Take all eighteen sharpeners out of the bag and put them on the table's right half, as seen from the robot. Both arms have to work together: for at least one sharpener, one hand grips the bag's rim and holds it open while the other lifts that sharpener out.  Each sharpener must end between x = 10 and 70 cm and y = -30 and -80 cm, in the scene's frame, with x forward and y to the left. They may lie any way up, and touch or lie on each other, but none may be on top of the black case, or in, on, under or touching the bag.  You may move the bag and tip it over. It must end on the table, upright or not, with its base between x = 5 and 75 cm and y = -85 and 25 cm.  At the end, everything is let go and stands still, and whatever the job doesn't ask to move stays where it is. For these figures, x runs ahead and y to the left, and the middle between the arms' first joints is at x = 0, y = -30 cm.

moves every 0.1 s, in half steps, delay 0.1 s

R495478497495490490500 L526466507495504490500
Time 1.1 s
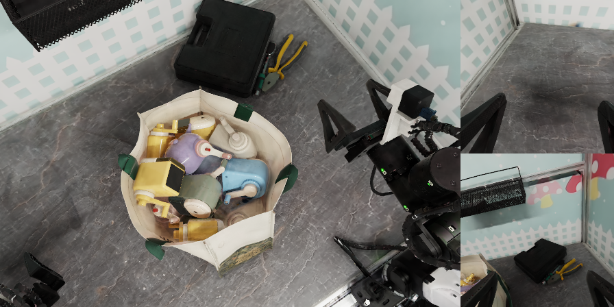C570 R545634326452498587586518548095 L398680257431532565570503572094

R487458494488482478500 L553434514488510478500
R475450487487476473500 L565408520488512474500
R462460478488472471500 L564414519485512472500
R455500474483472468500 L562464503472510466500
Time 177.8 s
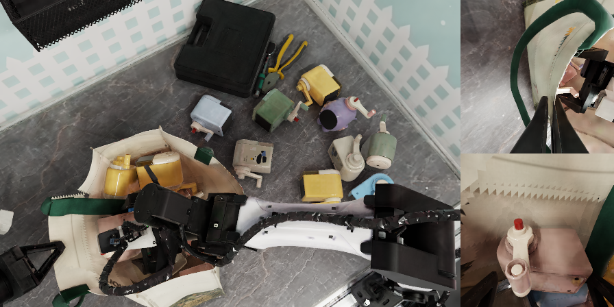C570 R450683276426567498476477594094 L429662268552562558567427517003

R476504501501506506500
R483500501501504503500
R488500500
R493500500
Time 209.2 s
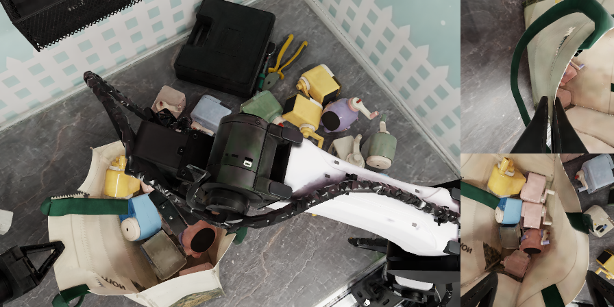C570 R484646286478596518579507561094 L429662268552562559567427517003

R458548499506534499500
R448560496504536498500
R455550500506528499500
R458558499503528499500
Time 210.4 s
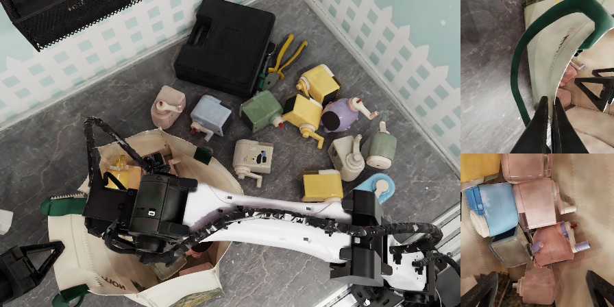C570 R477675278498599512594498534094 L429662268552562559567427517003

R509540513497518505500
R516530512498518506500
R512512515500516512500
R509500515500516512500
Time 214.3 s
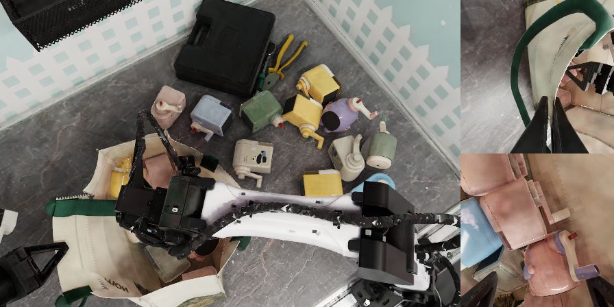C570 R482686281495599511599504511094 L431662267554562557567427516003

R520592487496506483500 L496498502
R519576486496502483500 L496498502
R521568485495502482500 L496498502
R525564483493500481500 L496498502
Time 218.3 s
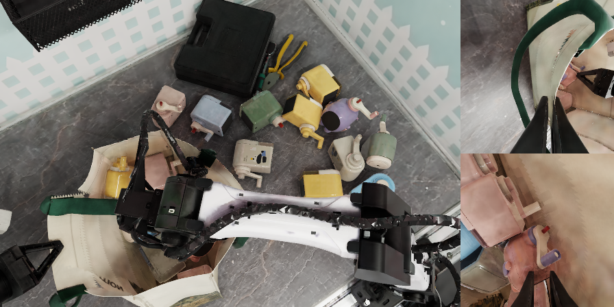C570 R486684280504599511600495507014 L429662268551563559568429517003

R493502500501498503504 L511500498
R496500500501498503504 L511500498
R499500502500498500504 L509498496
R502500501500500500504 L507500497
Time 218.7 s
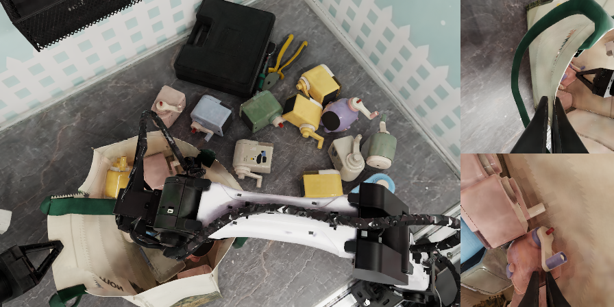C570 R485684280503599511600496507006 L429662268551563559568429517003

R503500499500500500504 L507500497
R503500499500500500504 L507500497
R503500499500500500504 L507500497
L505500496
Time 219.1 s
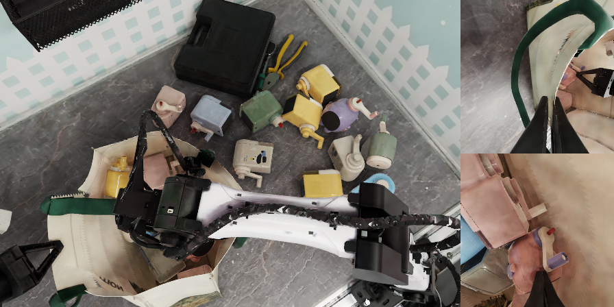C570 R485684281502599511600497507000 L429662268551562559568428517003

L505500496
L505500496
L505500496
L505500496
L505502496
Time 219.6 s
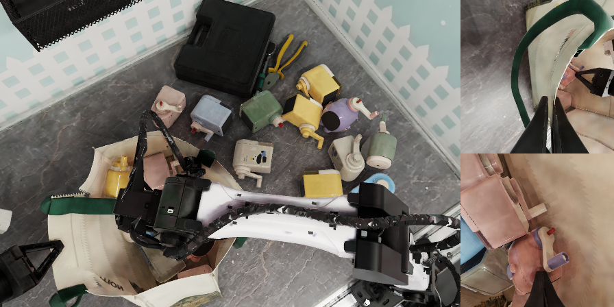C570 R485684280502599511600497507000 L429662268552562559567428516003

R499462494502498497500 L504502498
R496426491503494495500
R465434488508484495500
R445470482510474495500
R455512481510472485500
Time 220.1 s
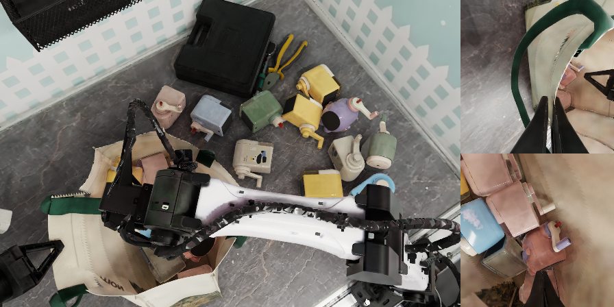C570 R478673279497599513599502512000 L429662268552562559567428516003

R453538480509468486540
R452532486509466494540
R454518490507470500540
R455508488507464504538
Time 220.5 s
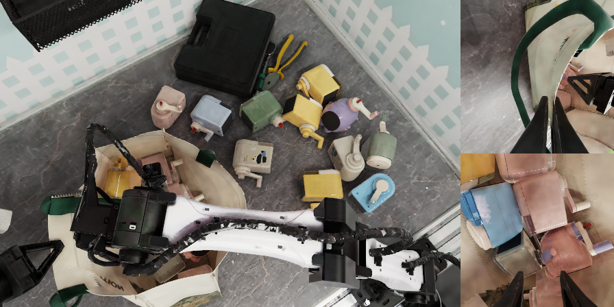C570 R470680276499599514596497526047 L429662268552562559567428516003

R459508486507460504529
R470506488507468504511
R466508486506464506500
R466508486503462507500
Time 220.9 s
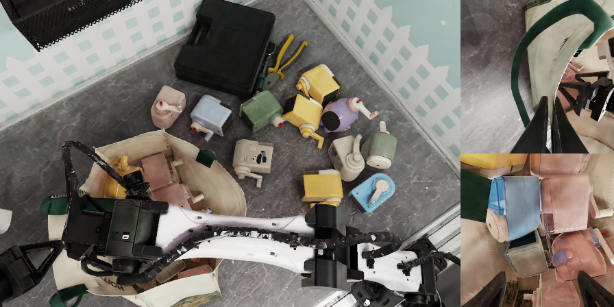C570 R467680274495599515592498540076 L429662268552562559567428516003

R471510489502466504500
R475512487501472503500
R477512483499474502500
R476514478499476502500
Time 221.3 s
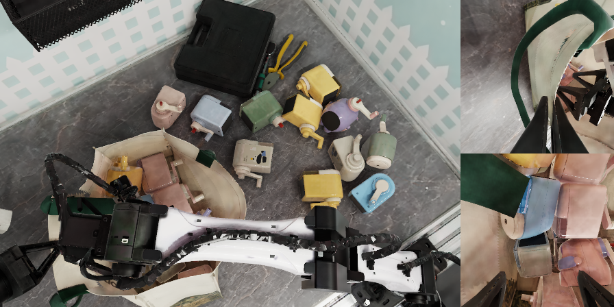C570 R465680273492599515585500552076 L429662268552562559567428516003

R474514477499476502500
R473512476499476502500
R474508481498482503500
R478504486498486503500
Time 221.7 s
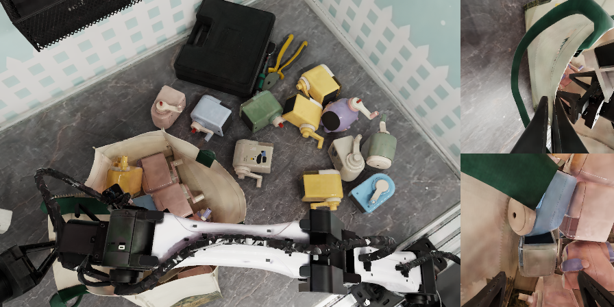C570 R463682271491599514580499560076 L429662268552562559567428516003

R483502489498492503500
R484502492500494504500
R484502492
R486504491
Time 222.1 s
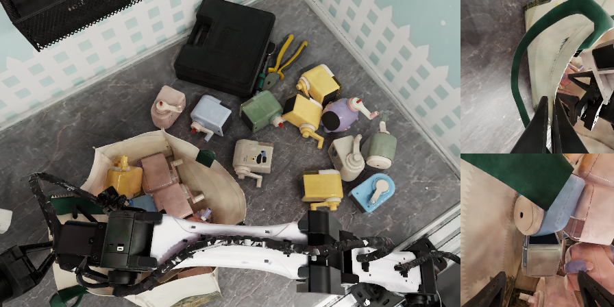C570 R462682271490599513578499563076 L429662268552562559567428516003

R488504493
R492502495
R495500497
hold
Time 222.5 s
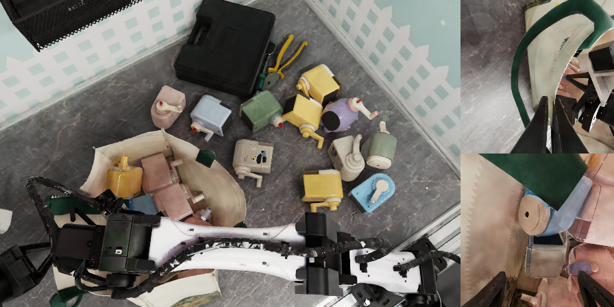C570 R461683270489599513577500564076 L429662268552562559567428516003

hold
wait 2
R502528504501506498500
R506556506502512497500
R506576509502510497500
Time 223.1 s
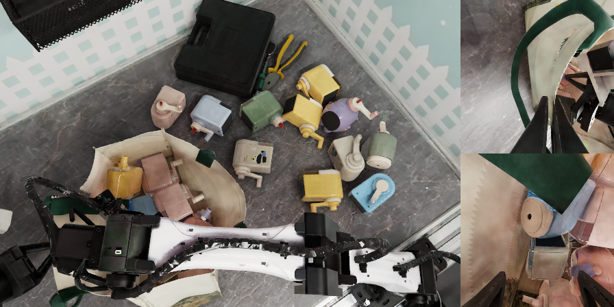C570 R461685270489599513577500564076 L429662268552562559567428516003

R501570513503508499500
R490546515503506507500
R483528515504506509500
R489518514503506507500
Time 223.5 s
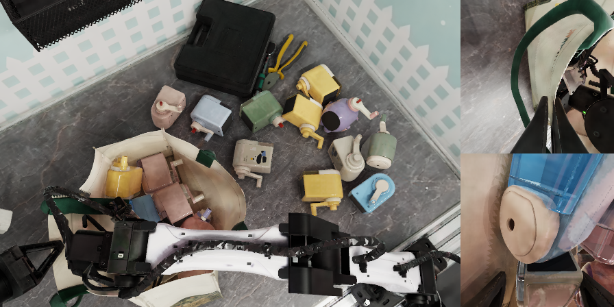C570 R462697270493599513578498563076 L429662268552562559567428516003

R494510513502506504500
R499510513502506504500
R499510513503506502500
R500508512503506502494
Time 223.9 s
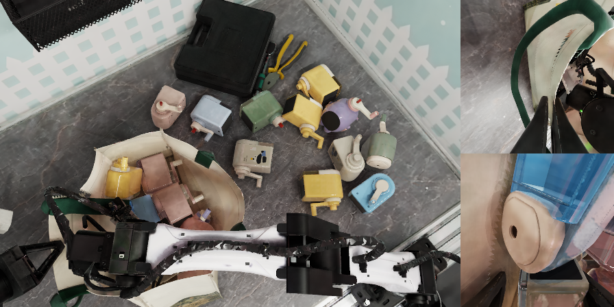C570 R461698270491599513578499563076 L429662268552562559567428516003

R500506512503506502494
R503506514502506501488
R501502510502504501488
R497498505501502503488
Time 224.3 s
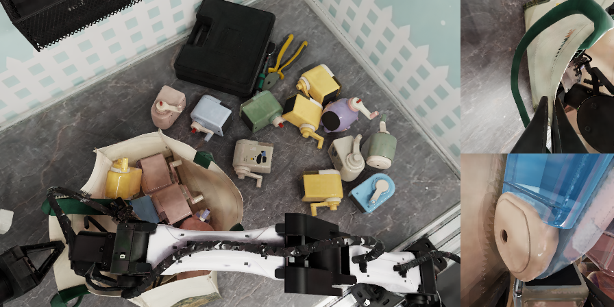C570 R462700271493599514579497562062 L429663268552562559567428516003

R493494503500502504488
R493494500500500504488
R493494500500500504494
R493494500500500504494
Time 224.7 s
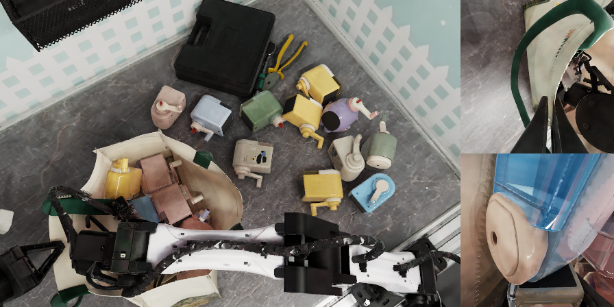C570 R462700271493599514579497561059 L429663268552562559567428516003

R490482496500500504494
R488468493500500504504
R483442482501500510500
R478418474501500517500
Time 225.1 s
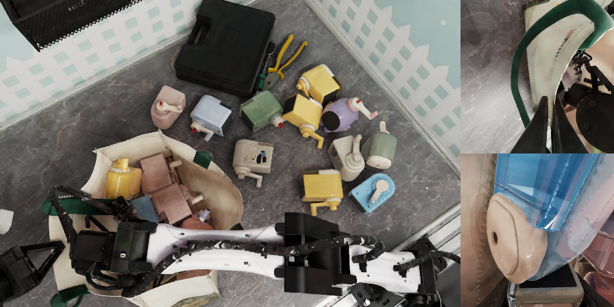C570 R461698271491599514580498561059 L429662268552562559567428516003

R483406470501500517500
R482390465502500520500
R486396470503498518500
R492412479502498515500
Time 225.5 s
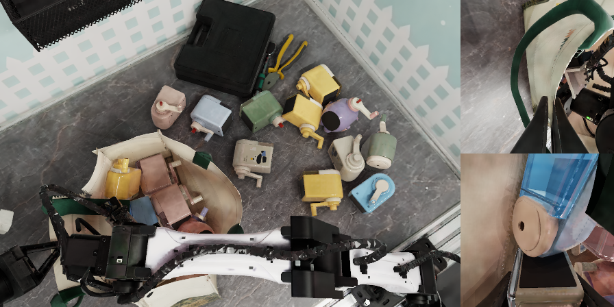C570 R458692268487598514580502560059 L429662268553562559567427516003

R501436487501498510500
R508456491
R510464492
R511464493
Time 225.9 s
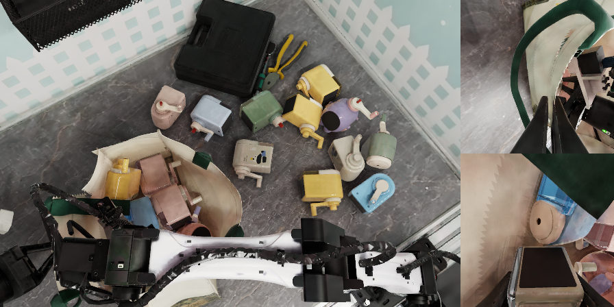C570 R456687267481597515580506560059 L429662268553562559567427516003

R511468493
R509472494
R505482496
R502494497
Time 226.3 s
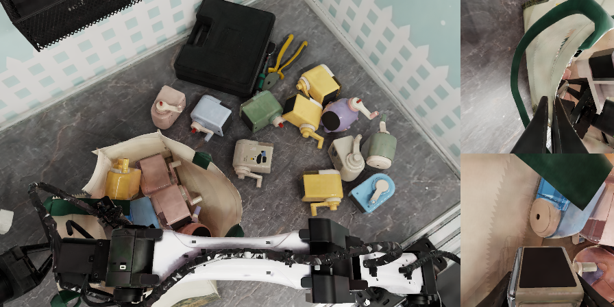C570 R457683267480597515579507560059 L429662268553562559567427516003

R502502497
R501506498
R499504497
R499504497
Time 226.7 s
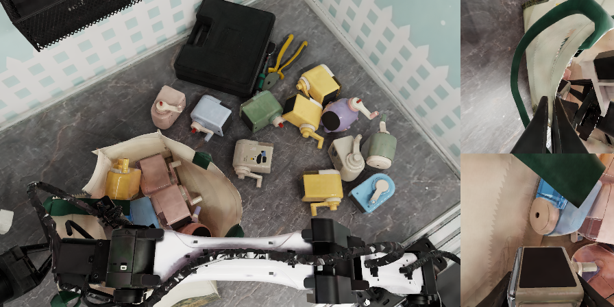C570 R458682266481597515579507560059 L429662268553562559567427516003

R498504499
R499504497
R499504497
R498504499
R498504499
R498504499
R510480514500492500500
R522458528501484503500
R535436541500476504500
R534438540498478506500
R533434549500478507500
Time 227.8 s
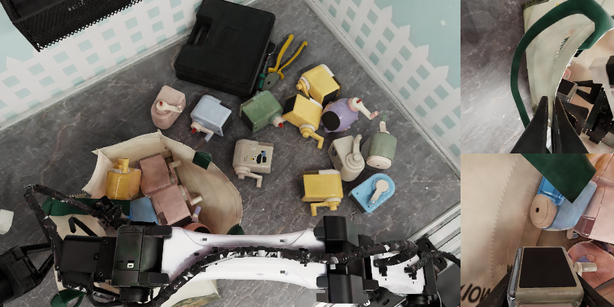C570 R460677267478597513574508567059 L429662268553562559567427517003

R535442553501476506500
R542446550502472504500
R535460541502476501500
R539452536502476501500
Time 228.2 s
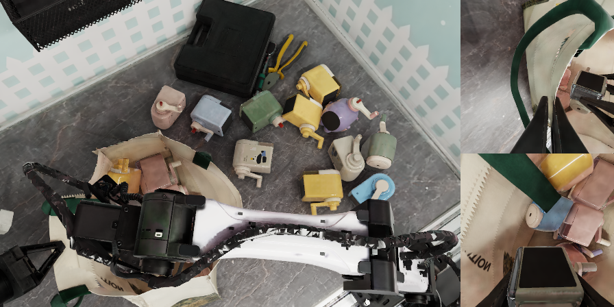C570 R464665273471595511566511574059 L429662268553562559567427517003

R542448534504474500500
R550438534504472500500
R542446531503478502500
R544440528505476503500
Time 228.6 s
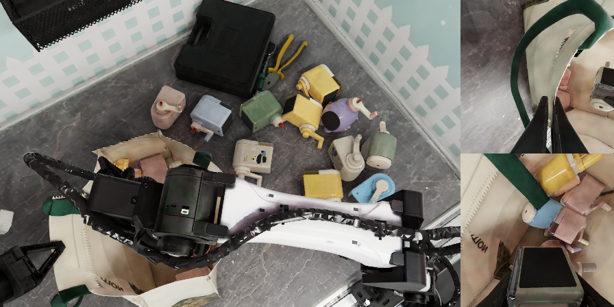C570 R471655277469594509555510583059 L429662268553562559567427517003

R546434524507474504500
R552426523508472505500
R544438521506478506500
R550438518507476504500 L499498487496502510498
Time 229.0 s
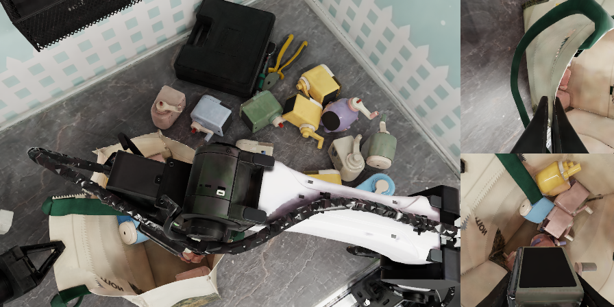C570 R476647279466594509546508588059 L429662268553562559567427517003

R555444514508474503500 L498498473494506517498
R564442512509472501500 L497498463491508525498
R554452513508478503500 L501498465492510521498
R563460509506476502500 L501502461489512524498
